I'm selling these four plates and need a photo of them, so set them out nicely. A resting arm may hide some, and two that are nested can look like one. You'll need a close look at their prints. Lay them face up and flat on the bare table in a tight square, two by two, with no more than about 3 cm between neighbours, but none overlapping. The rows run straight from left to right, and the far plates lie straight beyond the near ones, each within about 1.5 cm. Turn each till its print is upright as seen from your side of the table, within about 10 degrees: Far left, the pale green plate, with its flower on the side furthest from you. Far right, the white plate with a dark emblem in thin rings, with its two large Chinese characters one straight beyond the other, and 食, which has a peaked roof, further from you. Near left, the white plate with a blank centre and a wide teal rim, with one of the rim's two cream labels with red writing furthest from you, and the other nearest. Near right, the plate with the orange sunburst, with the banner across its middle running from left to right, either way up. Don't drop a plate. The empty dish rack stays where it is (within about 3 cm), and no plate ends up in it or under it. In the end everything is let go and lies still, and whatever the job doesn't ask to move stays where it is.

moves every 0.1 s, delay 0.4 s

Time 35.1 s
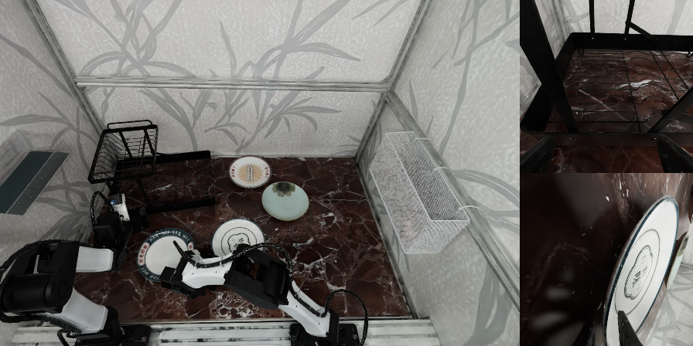C549 R477724339536567565533426558020 L389707380483538591598496520095

hold
R501500501
R501501501
R501501501499500500479
R500500501500500500479
R499500501500500500494
R499502498498501501494
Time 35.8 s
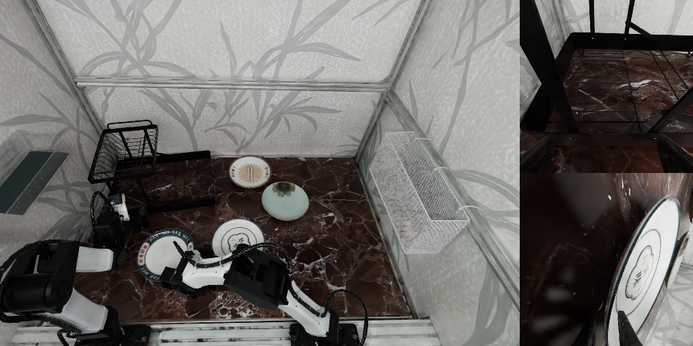C549 R478725339536567565532425558020 L389707380483538591598496520095

R499503498497501502494
R500489500498501501494
R500475501
R502454504499500501494
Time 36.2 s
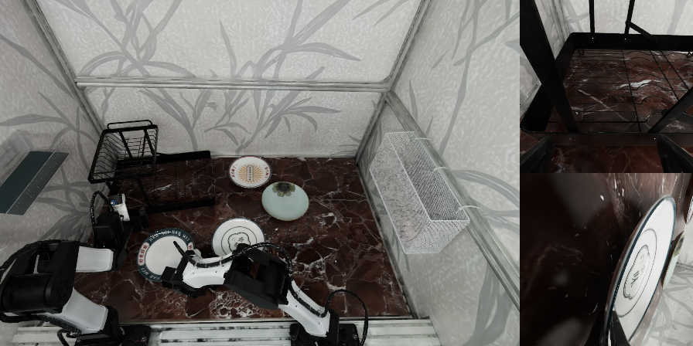C549 R478724340537565567531424557006 L389707380483538591598496520095

R503436506
R503428508502500503495
R503426509503499504495
R510436512505498504495
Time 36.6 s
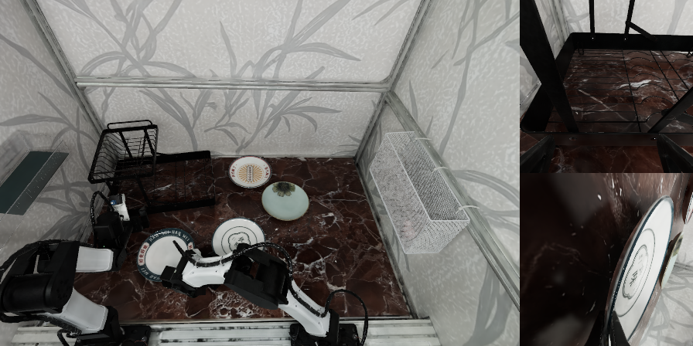C549 R478722340538565566530424558005 L389707380483538591598496520095

R517446515506496504495
R528454520507495504495
R536459524508493504495
R542463529510492504495
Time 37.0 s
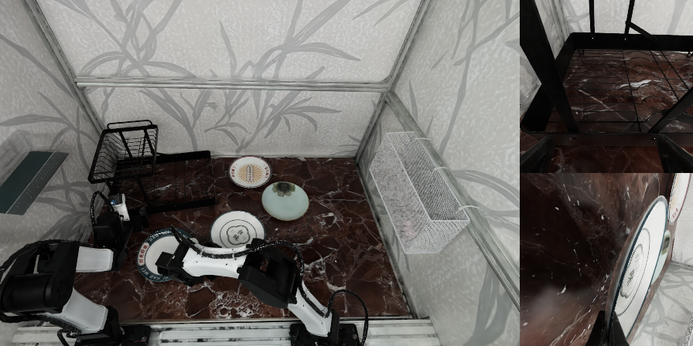C549 R478708342535568565534426559005 L389707380483538591598496520095

R544464533512490505495
R548466535513489504495
R551467537514488502495
R553468537513487501495
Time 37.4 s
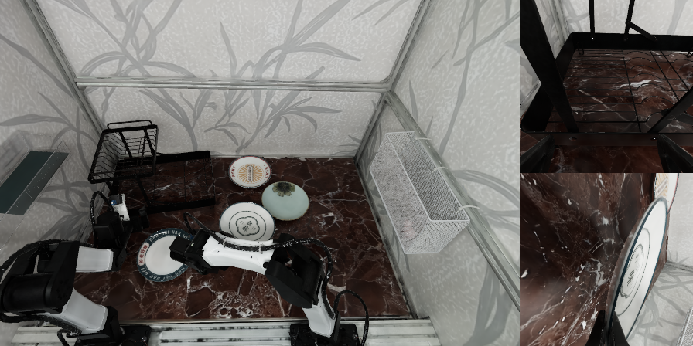C549 R491699348532569565533428561005 L389707380483538591598496520095

R554470537512486500495
R554472536511484499495
R553473536511483499495
R549473535511482499495
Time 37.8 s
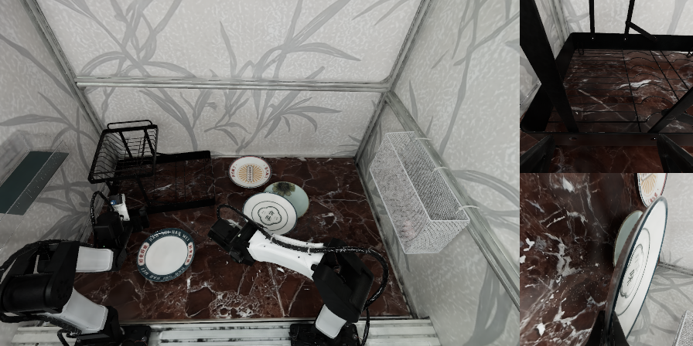C549 R513696357528567569528426560005 L389707380483538591598496520095

R545472536511481499495
R542471536512479499495
R541470537513479499495
R542470537514478499495
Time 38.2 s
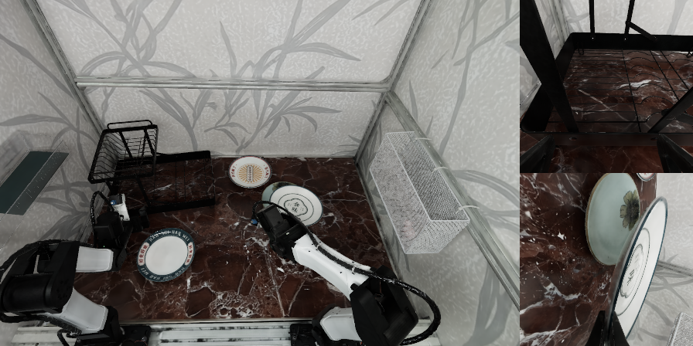C549 R535696364526567570523425563005 L389707380483538591598496520095

R543468539515477498495
R547472541515477498495
R550474544515476497495
R545471547518477496495
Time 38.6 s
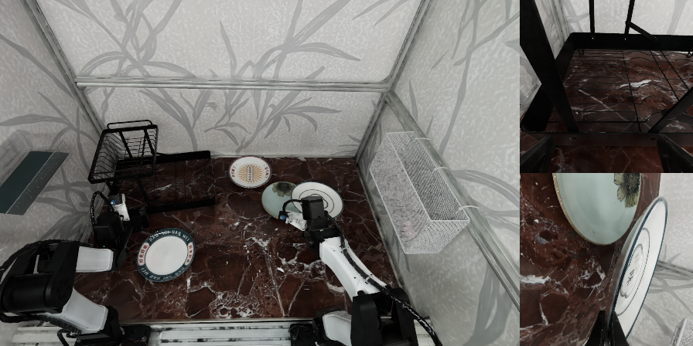C549 R556697371520568570517427566005 L389707380483538591598496520095

R540468548520478494495
R527473543521480493495
R519479538520483493495
R508491529517487494495
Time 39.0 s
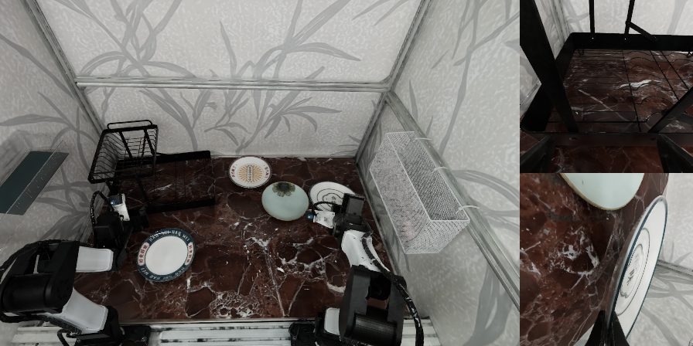C549 R580702378509571570511429570005 L389707380483538591598496520095

R502500523515490495495
R498503518513493496495
R497507513511495497495
R499502513510496498495
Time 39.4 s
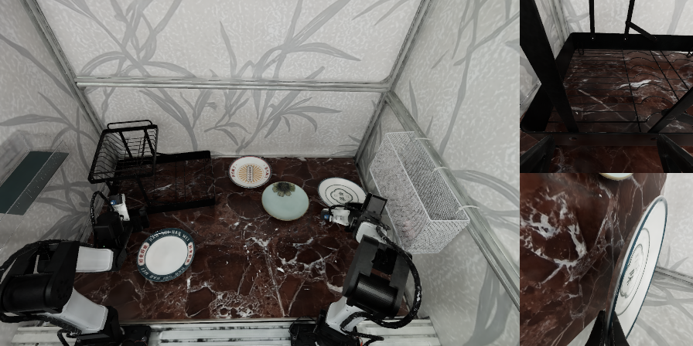C549 R588708384501568574503426567005 L389707380483538591598496520095

R500497514511496497495
R500493514510497498495
R499496510508497499495
R498494509507497499495
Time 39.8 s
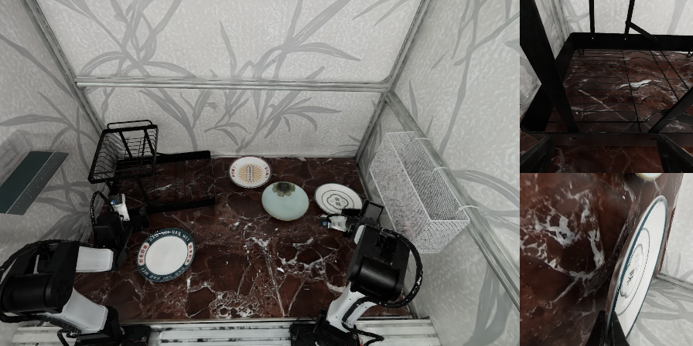C549 R587719384498569573501427569005 L389707380483538591598496520095

R497492507506497499495
R497491506505498500495
R497491506505498500495
R497491506505498500495
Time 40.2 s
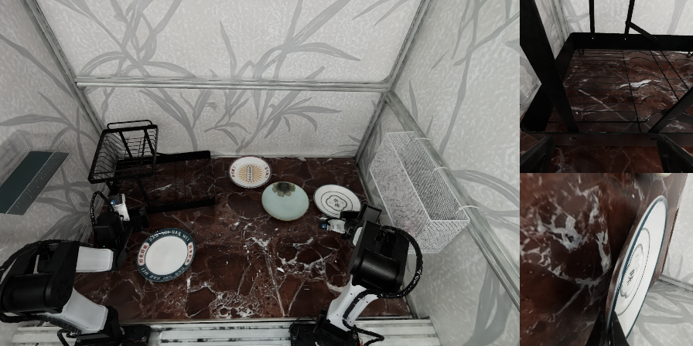C549 R587721385498566575500425566005 L389707380483538591598496520095

R497491506505498500495
R497491506505498500495
R498491506504498500495
R499491506504499500495
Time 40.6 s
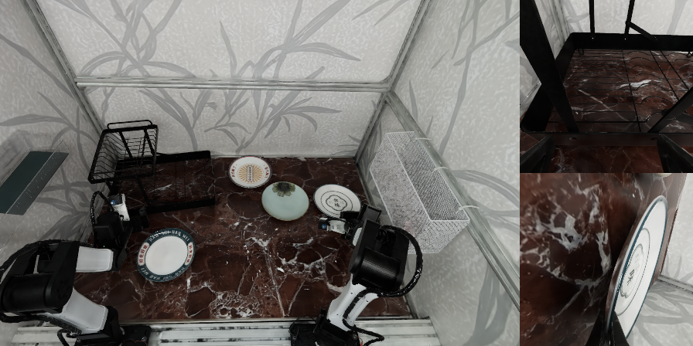C549 R587721385498566575500425566005 L389707380483538591598496520095

R500491506504499499495
R501492506503500499495
R502493504
R502495503
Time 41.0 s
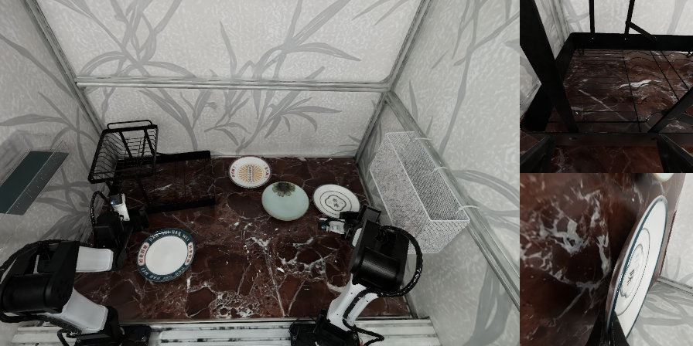C549 R586721385497565576500424565005 L389707380483538591598496520095

R502495502
R502495502
R502496502
R502496502
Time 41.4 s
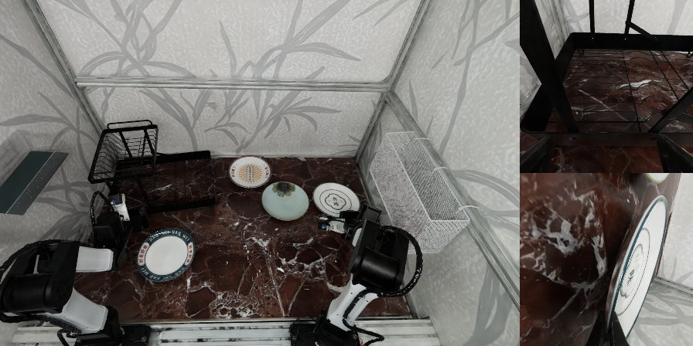C549 R586720386497564577499423564005 L389707380483538591598496520095

R501496502
R502496502
R502496502
R502496502
R501498501
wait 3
R501502501501500499495
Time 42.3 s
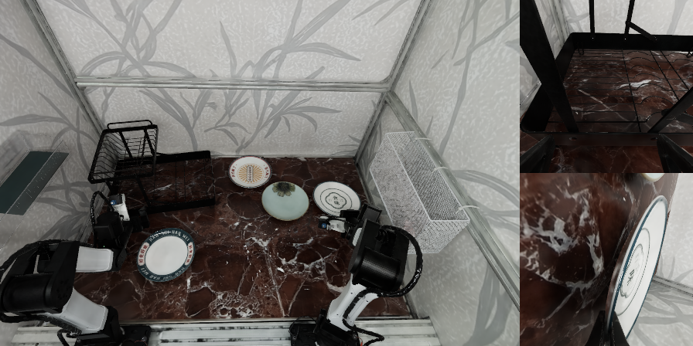C549 R587719387497563578499422563005 L389707380483538591598496520095

R502504502
R503507502
R503512501
R501519499
R499526496496500502495
R497526493495500502495
R496525490494500503495
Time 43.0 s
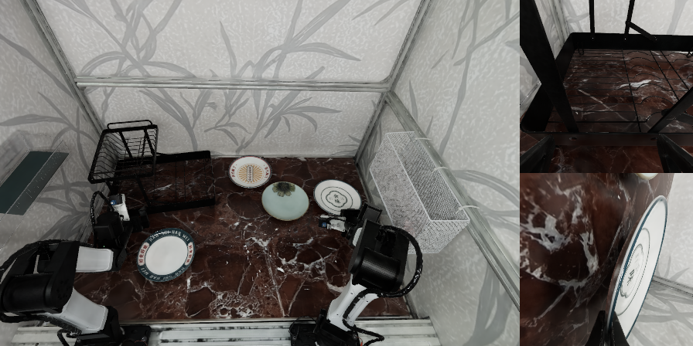C549 R587718388498561579498421561005 L389707380483538591598496520095

R497520491495500502519
R497520491495500502519
R496520491495500502515
R496522490494500503500
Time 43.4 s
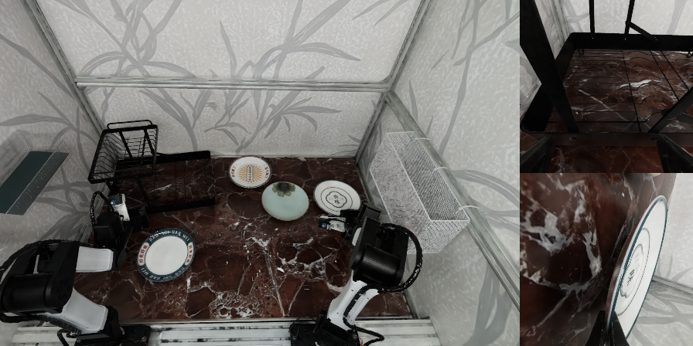C549 R588720388497561579498421561005 L389707380483538591598496520095

R496523489493500503500
R495522489493500503500
R496510481495500502510
R498496475496500501510
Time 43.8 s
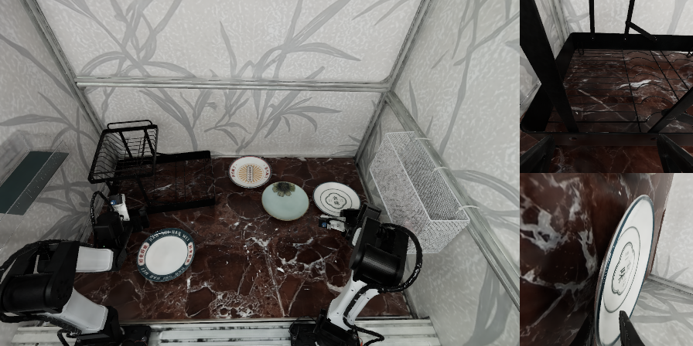C549 R588720389498560580498420560023 L389707380483538591598496520095

R494469483496500501505
R489446494496499500500
R463448512491499500500
R439462523484499500500
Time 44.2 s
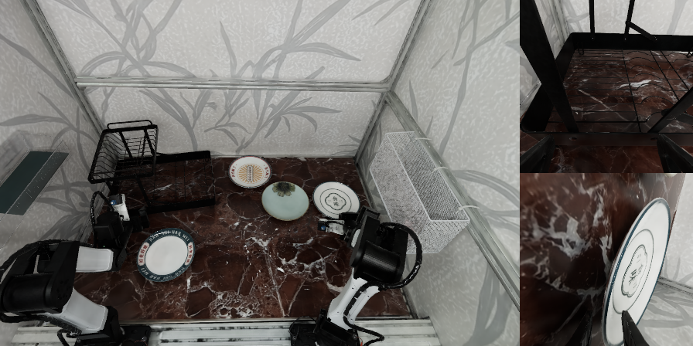C549 R587724384497564577500423564032 L389707380483538591598496520095

R420488523476501502500
R420503515472505502500
R428510512473509500500
R431512512474511499500
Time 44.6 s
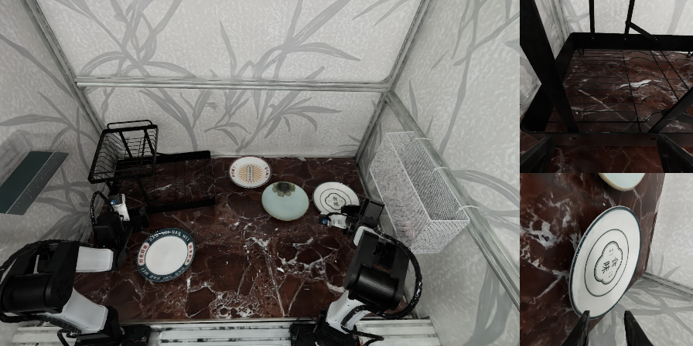C549 R578706389496564577495423564032 L389707380483538591598496520095

R432509513480511498500
R432505515485510498500
R431503516491510498500
R430501518495509498500
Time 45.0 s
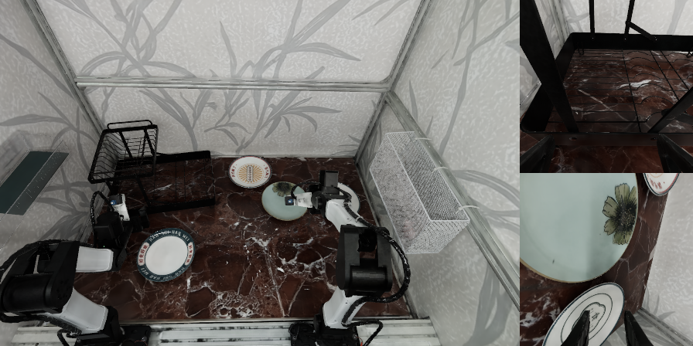C549 R551703398492577564493436576032 L389707380483538591598496520095

R430503521499509498500
R431504523502508497500
R446510523503508497500
R459514523503507498500
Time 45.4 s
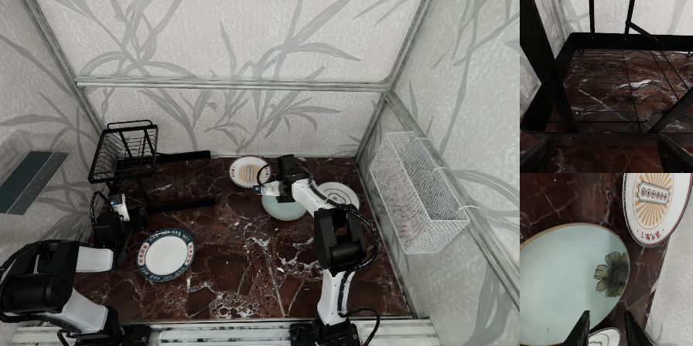C549 R520704406494584555495445583032 L389707380483538591598496520095

R482519516501506497500
R496520512499506497500
R504513506499505497500
R503504504500503498500
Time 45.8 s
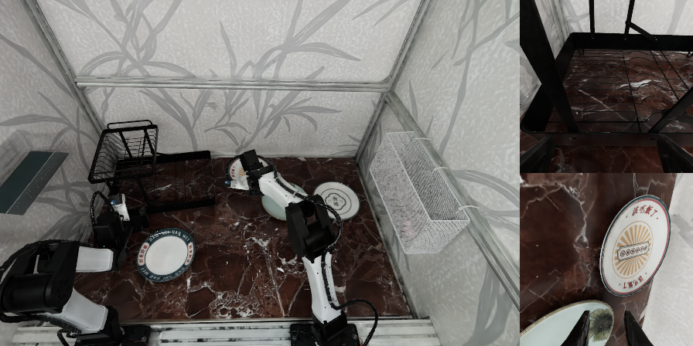C549 R496708413495581558496442581032 L389707380483538591598496520095

R503497502501502498500
R503495502
R503496502
R502496502
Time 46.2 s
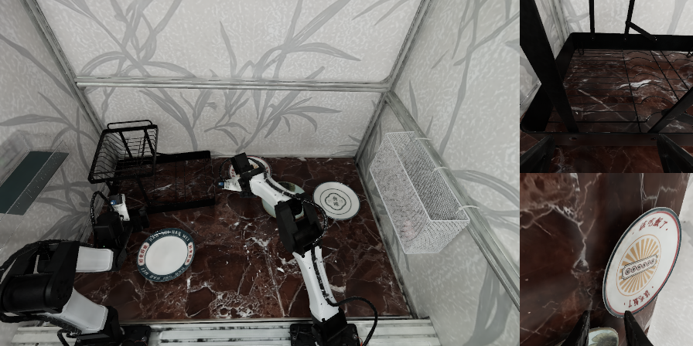C549 R494714416498582557498443582032 L389707380483538591598496520095

R502496502
R501497501
hold
hold
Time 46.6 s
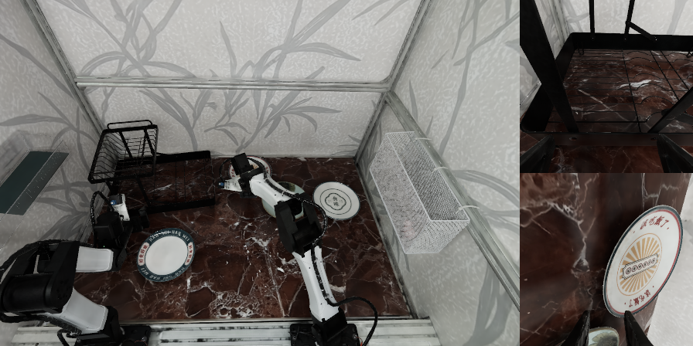C549 R494714416499582557498443582032 L389707380483538591598496520095

hold
hold
hold
hold
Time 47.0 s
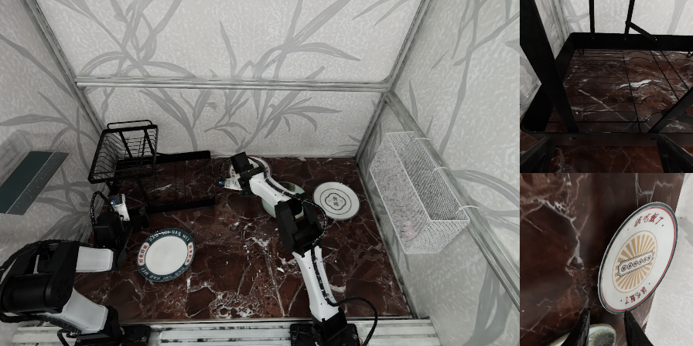C549 R495713416500581558499442581032 L389707380483538591598496520095

R501510503
R502520506
R502527510
R503531513
R504527515500500500494
R503518517501500501494
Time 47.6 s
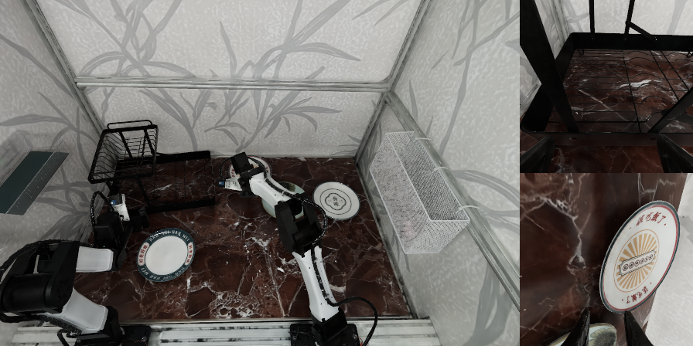C549 R495713416500582558499442582032 L389707380483538591598496520095

R500508517502499502490
R499504515503498502493
R499503510502498501500
R500503506
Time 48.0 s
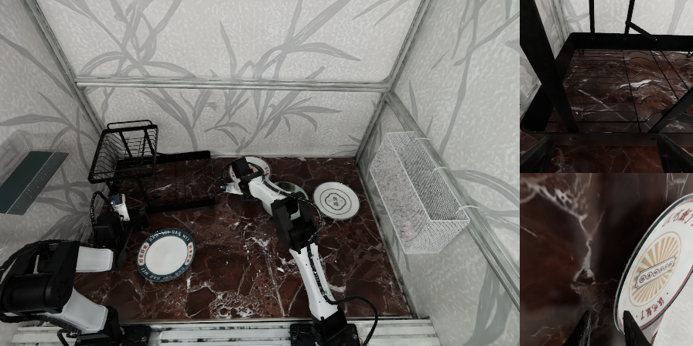C549 R496724419502583556499444583027 L389707380483538591598496520095

R500503504
R500502503
R500502503
R500502503
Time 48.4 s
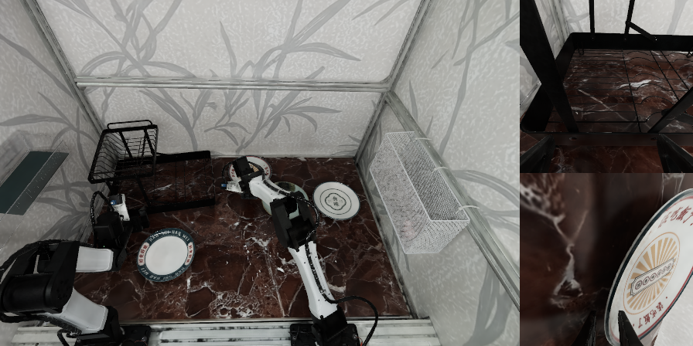C549 R496724422502582557500443582021 L389707380483538591598496520095

R500502503
R500502502
hold
hold
